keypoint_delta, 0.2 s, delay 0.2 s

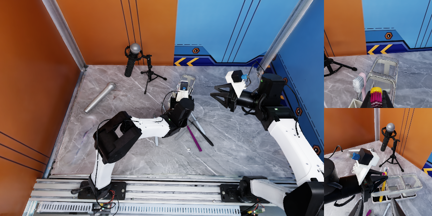R 210 550 421, -81 27 51, 53 0 85, 34. L 97 669 516, 13 16 98, 99 -1 -13, 11. Camera 849, 0 85 53, 100 0 0

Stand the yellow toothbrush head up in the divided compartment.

R500500500503500503498500496 L500500500518500498479501503
